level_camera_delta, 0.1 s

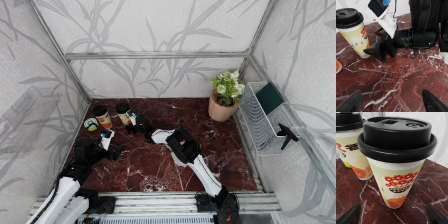R -248 796 578, -69 32 65, 68 -1 73, 94. L -279 723 381, 42 48 77, 88 0 -48, 86. Camera 894, -1 77 63, 100 1 0

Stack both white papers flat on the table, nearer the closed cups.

R519457485506500506501 L500500500500500500501
